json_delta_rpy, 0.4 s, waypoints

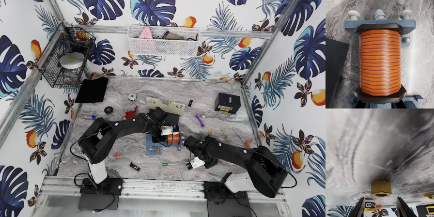R 155 -247 35, 19 -41 -89, 91 41 1, 44. L 255 2 54, 4 -44 -90, -100 -9 0, 26. Camera -144 17 936, 56 0 -83, 3 -100 2

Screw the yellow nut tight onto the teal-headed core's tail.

{"right": {"position": {"x": 4.6, "y": -5.0, "z": -19.7}, "rotation": {"roll": 1.0, "pitch": 0.3, "yaw": 0.4}, "grip": 0.49}, "left": {"position": {"x": -0.1, "y": 0.0, "z": 0.0}, "rotation": {"roll": -0.1, "pitch": 0.1, "yaw": 0.1}, "grip": 0.13}}
